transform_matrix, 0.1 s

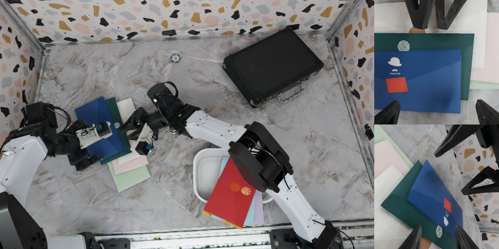R 347 214 56, -16 90 -41, 37 44 82, 38. L 308 308 64, 24 -37 -90, -92 -37 -9, 85. Camera 51 38 828, 38 -2 -93, -5 -100 0
right matrix: -0.914 0.374 -0.160 0.347 0.022 0.439 0.898 0.214 0.406 0.817 -0.409 0.056; gripper: 0.038
left matrix: 0.303 -0.923 0.237 0.308 -0.851 -0.374 -0.369 0.308 0.429 -0.090 -0.899 0.064; gripper: 0.085

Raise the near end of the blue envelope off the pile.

right matrix: -0.911 0.382 -0.154 0.347 0.034 0.443 0.896 0.213 0.411 0.811 -0.417 0.052
left gripper: 0.086
